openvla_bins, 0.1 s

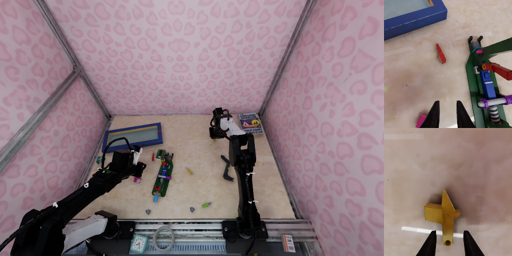R 154 60 1062, -6 43 90, 99 -5 9, 34. L -266 203 863, 30 4 95, 95 12 -30, 22. Camera 884, -2 -64 -77

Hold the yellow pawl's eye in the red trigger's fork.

128 128 128 128 128 128 94 128 128 128 128 128 128 56
